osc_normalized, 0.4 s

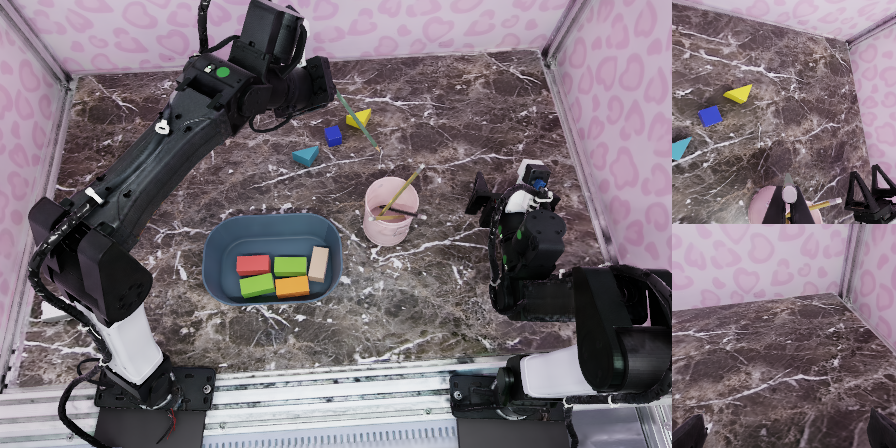R 369 -310 110, 98 -4 -21, -5 -100 -5, 94. L 442 15 262, 53 -51 -68, -8 -82 56, 5. Camera -47 -10 851, 40 1 -92, 3 -100 0

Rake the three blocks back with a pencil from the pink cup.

[0.000, 0.000, 0.000, 0.000, 0.000, 0.000, -0.99, -0.190, -0.142, 0.077, 0.149, -0.070, -0.235, 1.00]
